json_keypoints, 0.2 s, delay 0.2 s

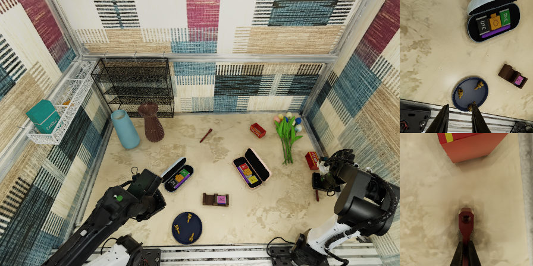R 271 -474 16, 22 -7 -97, -24 -97 2, 7. L 149 209 147, 29 -17 -94, 43 -86 29, 27. Camera -108 54 875, 63 0 -77, -1 -100 -1
{"right": {"points": [244.2, -465.3, 132.3, 273.9, -460.8, 15.4, 267.4, -487.3, 15.9]}, "left": {"points": [114.1, 229.0, 259.8, 159.5, 188.8, 153.6, 139.5, 228.9, 140.2]}}

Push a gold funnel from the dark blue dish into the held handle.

{"right": {"points": [244.2, -465.3, 132.5, 273.1, -464.3, 15.6, 268.3, -483.7, 15.9]}, "left": {"points": [113.4, 210.9, 220.8, 144.0, 153.1, 117.6, 125.6, 191.8, 100.8]}}
